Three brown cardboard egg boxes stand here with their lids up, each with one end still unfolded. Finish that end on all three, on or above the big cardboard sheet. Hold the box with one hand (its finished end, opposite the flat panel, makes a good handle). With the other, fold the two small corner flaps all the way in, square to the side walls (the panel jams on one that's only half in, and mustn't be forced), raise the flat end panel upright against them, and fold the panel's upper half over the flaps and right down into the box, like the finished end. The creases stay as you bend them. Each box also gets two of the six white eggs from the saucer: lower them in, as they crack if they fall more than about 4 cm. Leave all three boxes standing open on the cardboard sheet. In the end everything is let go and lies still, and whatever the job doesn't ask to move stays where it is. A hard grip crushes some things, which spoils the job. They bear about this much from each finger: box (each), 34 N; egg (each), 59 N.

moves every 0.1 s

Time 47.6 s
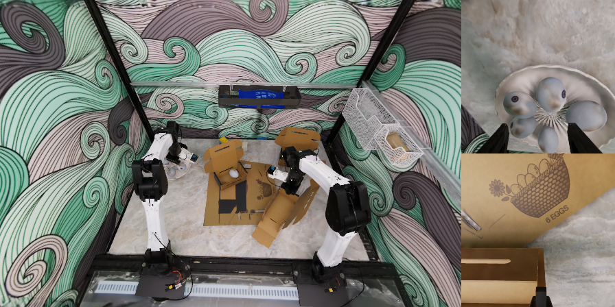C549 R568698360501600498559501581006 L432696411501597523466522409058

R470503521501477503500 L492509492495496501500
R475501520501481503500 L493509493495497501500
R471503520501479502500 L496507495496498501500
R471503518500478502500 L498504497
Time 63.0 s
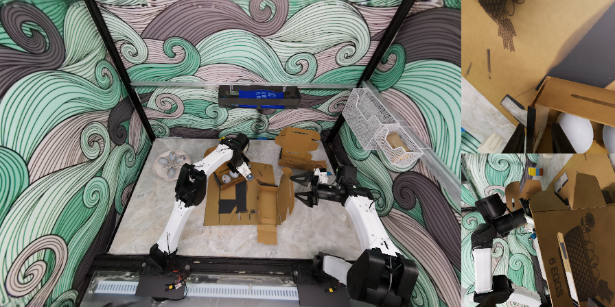C549 R564664348419539544530592473092 L516702396528595516421532447027

R527490500513513494500 L523473485488485487500
R522492502512510494500 L528477481485482485500
R516492503510507494500 L529486477481481486500
R509493504509504495500 L528497472477480486500
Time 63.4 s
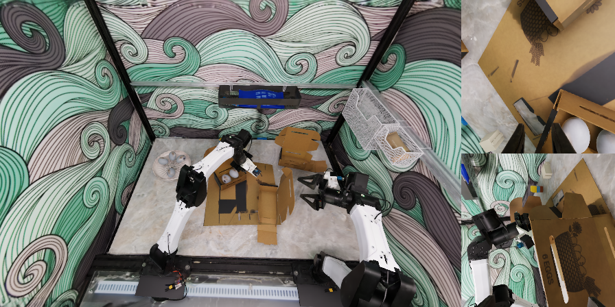C549 R570663347425538554528592473092 L523694392537592512434535433027

R506493504509502495500 L530499470476480486500
R504494505508501495500 L530503469475480486500
R504493505509501495500 L530503469475481486500
R503492505509501495500 L523502477481485488500
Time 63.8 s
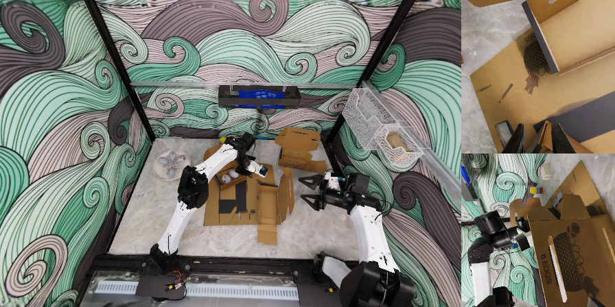C549 R571663347425538554528592473092 L529696384544590499450523416027

R503492505509501495500 L523495482484485487500
R503493506508501495500 L523488486486484485500
R503495505506500496500 L521483490489486486500
R502498504503500498500 L522481491489487485500
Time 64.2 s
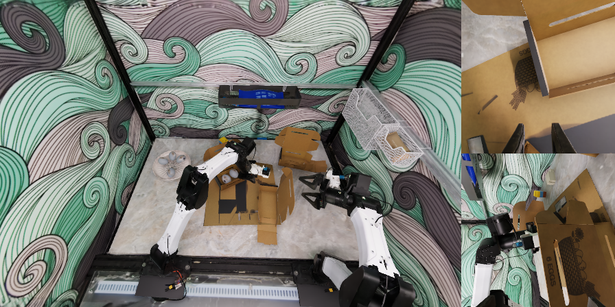C549 R571661348427538557531593479092 L532698379550586492464513408027

R501499502 L522481492490487485500
R501499502 L519485491489488486500
L517486493492491488500
L518484495493491488500
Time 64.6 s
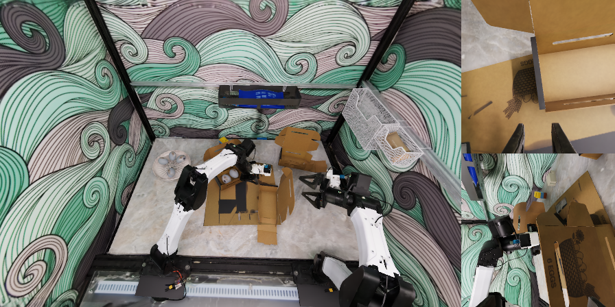C549 R572661348427537557532593480092 L534697377556582490474506404027

L517484495493491488500
L516484494493491488500
L516483495494493489518
L515483496496494489518
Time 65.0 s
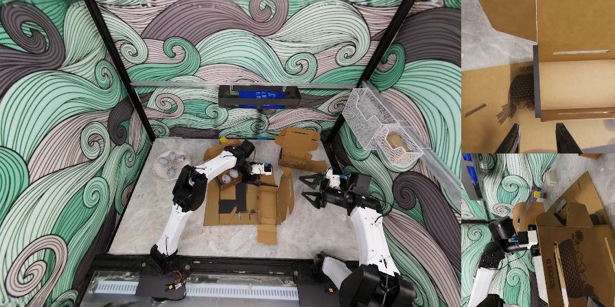C549 R572662348427538557532593480092 L536697375561578489484499401040

L514484498498496491510
L511485498499498492500
L511485499500499493500
L510485499500500493500
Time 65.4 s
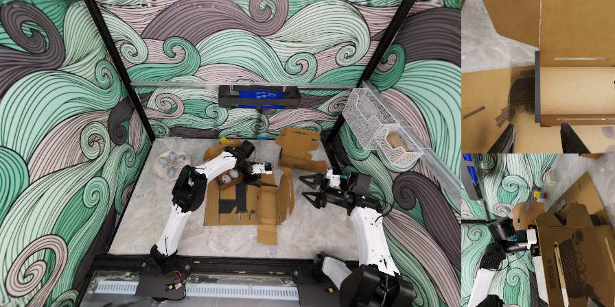C549 R572661348427538557532593480092 L537697375564576490486498401045

L509486499501500494500
L507488499501500495500
L505491499501500496500
L502496499
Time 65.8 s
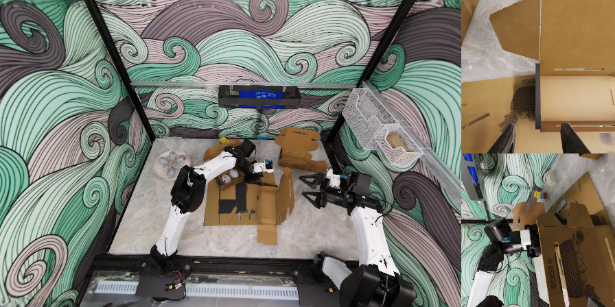C549 R572661348427538557532593480092 L539693374568573490486500401045

hold
L499503500
L499503500
L499502501
L499502501
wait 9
L502504500
L504506500
L511513499
L517519499501500501500
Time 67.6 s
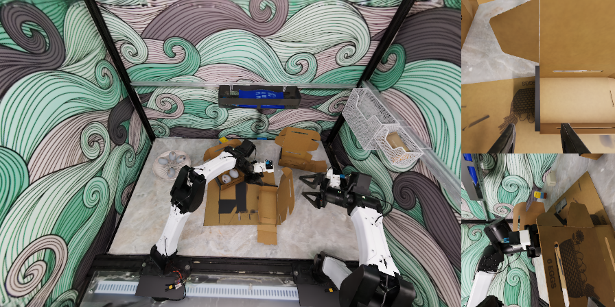C549 R572661348427538557532593480092 L540693374568572490486500401045

L521525499
L521530500
L517528503
L514524505502498501500
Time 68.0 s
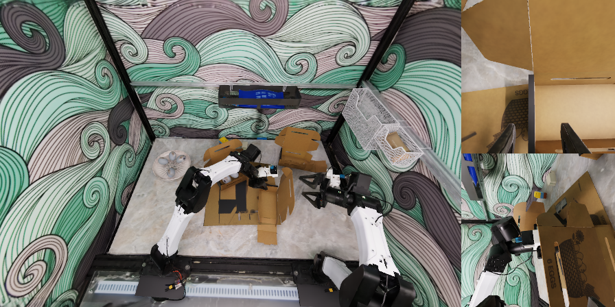C549 R572661348427538557532593480092 L545699372567573489485499401045

L512518506502498500500
L510516505
L508515504501498501468
L505514503501498501468
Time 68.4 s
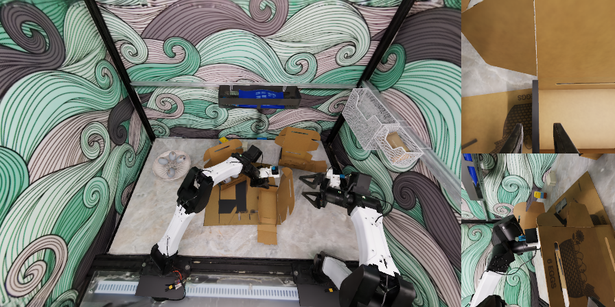C549 R572661348427538557532593480092 L547700373568572491486501401022

L504514503500499502483
L503513502
L503514502
L502513501
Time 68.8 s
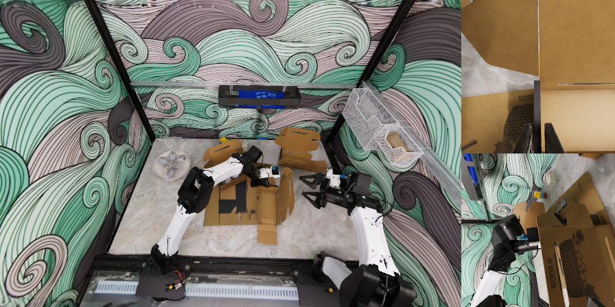C549 R572661348427538557532593480092 L548702373568573491486501401014

L502510501500499501492
L502505501501499501492
L502501501
hold
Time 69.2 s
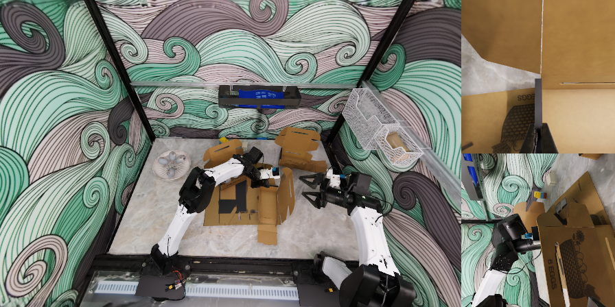C549 R572661348427538557532593480092 L548704373567574491487501401006

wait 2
L500499500500500500506
L499497500
L499492501
L499486500
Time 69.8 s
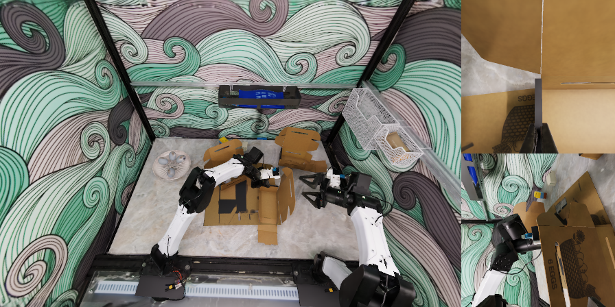C549 R572661348427538557532593480092 L548703374567574492487501401006

L496479499500498500500
L493474497499497500500
L485469494499493500500
L478461491499490499500
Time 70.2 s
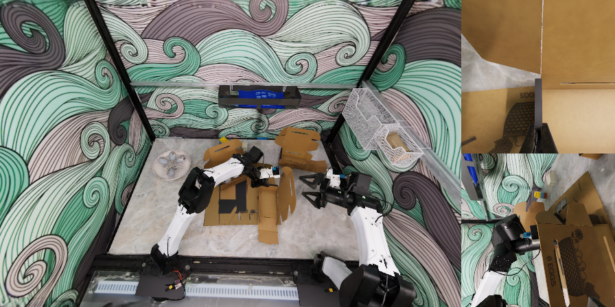C549 R572661348427538557532593480092 L546702373565575494491500400006

R500500500501500499500 L469457489500485498500
R500500499503499498500 L467454493502481496500
R500500499507497495500 L463460495503477495500
R500501499510495492500 L460466497503474495500
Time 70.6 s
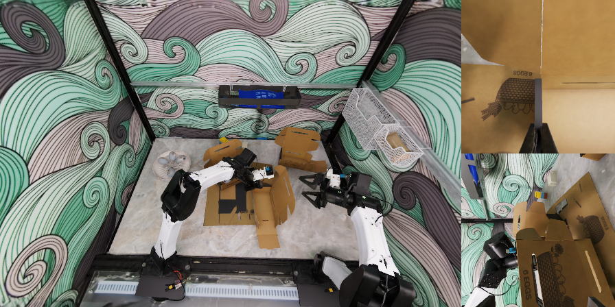C549 R572661348427538557534592482092 L536695366565576504507499400006

R499501499509496492500 L470474502503479496500
R499501498513494490500 L469474505503478496500
R499502497516492487500 L466474505504476495500
R500502497514493489500 L468478503502480496500
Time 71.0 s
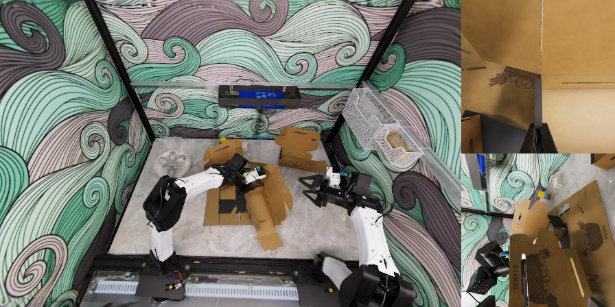C549 R572661348427537558542590495092 L526693364562577517527499404006

R499503496515493487500 L466475502503478496500
R499503496517492486500 L465473504504476495500
R499504496514493489500 L468480501503480496500
R499505496515492488500 L464478501503478496500
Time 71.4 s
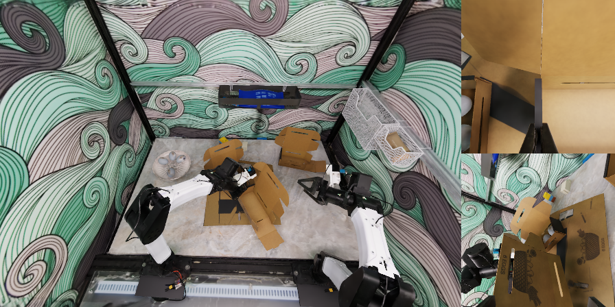C549 R572660348428537558552584511092 L517689362558576529544500410006

R499507496516492487500 L462477502503476496500
R499507495513493489500 L466482501502480497500
R498507495514492488500 L464480499502478497500
R496509494516491487500 L459482498502476498500
